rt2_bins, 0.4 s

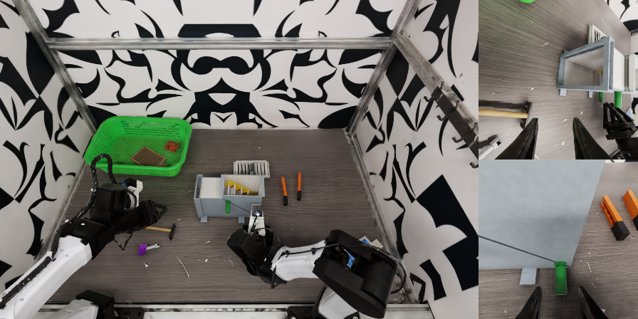R 272 -120 52, 86 -4 -50, -4 -100 1, 34. L 274 176 136, 55 -48 -69, 7 -79 61, 34. Camera -108 -57 884, 62 -1 -79, -1 -100 1

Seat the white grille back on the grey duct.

0 138 145 180 128 131 131 157 128 128 128 128 128 128 158
